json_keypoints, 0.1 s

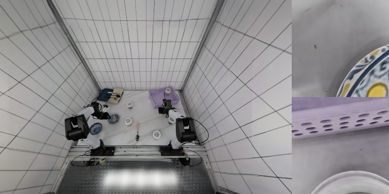R 384 -271 69, 56 4 -83, 8 -100 0, 88. L 296 319 56, 15 -37 -91, -13 -92 36, 26. Camera -127 -78 901, 64 0 -77, 0 -100 0
{"right": {"points": [316.8, -276.2, 169.1, 379.1, -217.1, 69.3, 387.9, -325.0, 69.6]}, "left": {"points": [277.6, 363.9, 165.4, 292.9, 297.7, 63.9, 298.9, 340.2, 47.5]}}

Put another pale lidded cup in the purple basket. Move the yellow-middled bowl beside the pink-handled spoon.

{"right": {"points": [320.6, -279.8, 163.0, 383.4, -226.7, 62.8, 389.7, -324.8, 63.0]}, "left": {"points": [278.1, 362.0, 155.3, 292.1, 300.3, 51.7, 296.3, 333.9, 38.7]}}
